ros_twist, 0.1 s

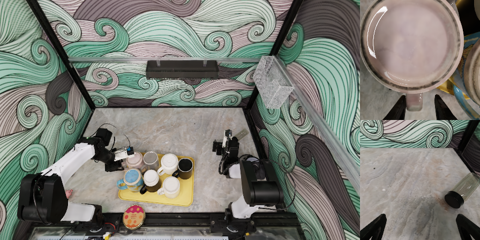R 390 -319 89, 90 -9 -42, -8 -100 4, 94. L 243 232 97, 7 -31 -95, -94 -33 3, 40. Camera -133 -67 898, 65 0 -76, 0 -100 0

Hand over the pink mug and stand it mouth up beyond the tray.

right_twist: {linear: {x: 0.000, y: 0.000, z: 0.000}, angular: {x: 0.00, y: 0.00, z: 0.00}}
right_gripper: {position: 0.094}
left_twist: {linear: {x: 0.002, y: 0.004, z: 0.000}, angular: {x: 0.00, y: 0.00, z: 0.00}}
left_gripper: {position: 0.040}
